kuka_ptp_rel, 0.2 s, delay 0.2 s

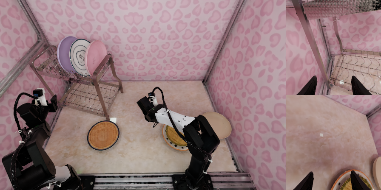R joints 38 100 68 -31 45 19, 387 -159 121, 68 -37 -63, -7 -89 45, 59. L joints 34 76 40 30 27 12, 389 474 248, 99 12 -11, 10 -98 -15, 59. Camera -130 -52 873, 64 0 -77, -1 -100 -1

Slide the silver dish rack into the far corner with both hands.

R: PTP_REL {A1 2.88, A2 0.69, A3 0.39, A4 1.07, A5 1.43, A6 2.11}
R: GRIP(59.8)
L: PTP_REL {A1 0.94, A2 4.75, A3 1.03, A4 2.71, A5 1.69, A6 -1.00}
L: GRIP(60.3)
